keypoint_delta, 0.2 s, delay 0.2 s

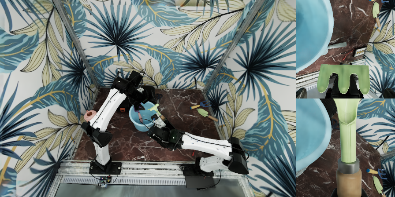R 125 657 343, 11 41 91, 72 -66 21, 22. L 22 559 399, 64 76 4, 74 -63 22, 92. Camera 886, 2 78 62, 100 -3 0

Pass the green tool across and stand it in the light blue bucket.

R501500499517487504485516495 L500500500503497501497503499
